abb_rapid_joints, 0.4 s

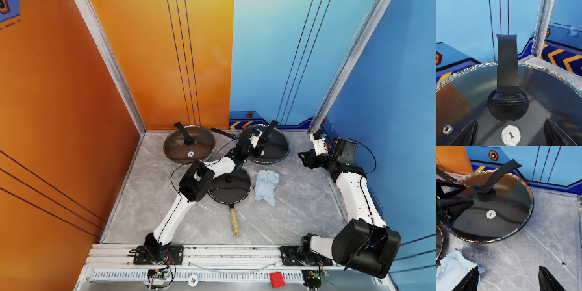R joints -18 73 59 -26 -29 -21, 366 -344 240, 80 24 -56, 28 -96 -1, 56. L joints -42 145 111 23 1 -1, 525 -166 141, 72 -66 -20, -67 -74 1, 65. Camera -145 43 885, 66 2 -75, 1 -100 -1
T_ROB_R: MoveAbsJ [-18.4,72.8,58.9,-26.2,-28.7,-21.2], vmax, fine, tool0;
T_ROB_R: g_MoveTo 55.6;
T_ROB_L: MoveAbsJ [-41.7,144.9,110.6,23.3,0.8,-1.1], vmax, fine, tool0;
T_ROB_L: g_MoveTo 64.9;

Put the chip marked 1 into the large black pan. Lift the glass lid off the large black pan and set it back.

T_ROB_L: MoveAbsJ [-41.7,129.7,92.9,23.6,0.9,-0.6], vmax, fine, tool0;
T_ROB_L: g_MoveTo 65.7;
